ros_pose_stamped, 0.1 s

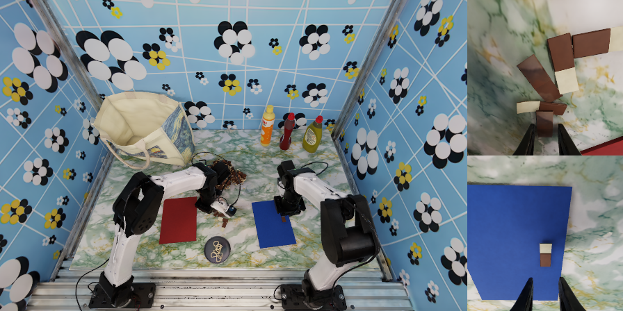R 272 -250 55, -1 0 -100, 12 -99 -1, 25. L 311 46 13, -1 1 -100, -88 47 1, 24. Camera -120 -60 886, 63 1 -77, 1 -100 -1
right_pose: {position: {x: 0.2720, y: -0.2503, z: 0.0551}, orientation: {x: -0.998, y: -0.063, z: 0.003, w: 0.003}}
right_gripper: {position: 0.0247}
left_pose: {position: {x: 0.3112, y: 0.0458, z: 0.0132}, orientation: {x: 0.515, y: -0.857, z: -0.006, w: 0.003}}
left_gripper: {position: 0.0241}

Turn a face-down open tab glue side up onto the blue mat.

right_gripper: {position: 0.0238}
left_pose: {position: {x: 0.3123, y: 0.0450, z: 0.0132}, orientation: {x: 0.515, y: -0.857, z: -0.005, w: 0.002}}
left_gripper: {position: 0.0086}
